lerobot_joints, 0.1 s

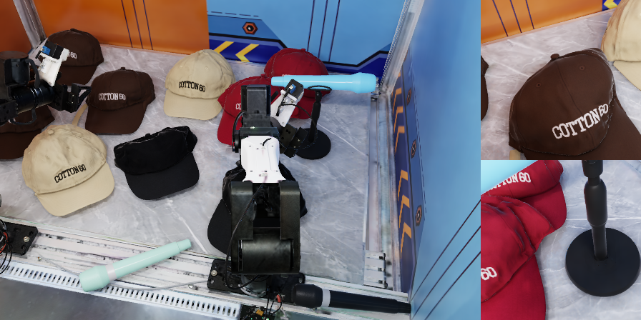R joints 11 59 34 -11 23 30, 324 -306 167, 81 -24 -53, -39 -90 -21, 90. L joints -12 64 32 8 1 8, 353 222 183, 89 -22 -40, -29 -95 -12, 90. Camera -423 -351 881, 65 12 -75, 19 -98 0
{"right_j1.pos": 11.4, "right_j2.pos": 59.0, "right_j3.pos": 34.4, "right_j4.pos": -10.7, "right_j5.pos": 22.8, "right_j6.pos": 30.2, "right_grip.pos": 100, "left_j1.pos": -12.0, "left_j2.pos": 63.8, "left_j3.pos": 32.2, "left_j4.pos": 7.8, "left_j5.pos": 1.4, "left_j6.pos": 8.1, "left_grip.pos": 100}

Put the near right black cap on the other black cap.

{"right_j1.pos": 12.7, "right_j2.pos": 57.0, "right_j3.pos": 40.3, "right_j4.pos": -28.0, "right_j5.pos": 25.0, "right_j6.pos": 42.5, "right_grip.pos": 94, "left_j1.pos": -16.0, "left_j2.pos": 62.5, "left_j3.pos": 36.5, "left_j4.pos": -0.9, "left_j5.pos": 6.1, "left_j6.pos": 11.8, "left_grip.pos": 94}
